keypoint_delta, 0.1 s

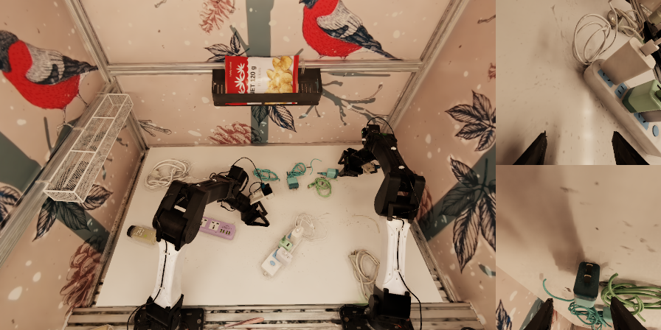R 392 822 669, -35 90 26, -16 22 -96, 54. L 57 828 440, 77 59 -23, 5 -43 -90, 61. Camera 882, -1 77 64, 100 1 0

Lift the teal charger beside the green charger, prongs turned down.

R484530506500504492502499500 L500500500500501504501498496
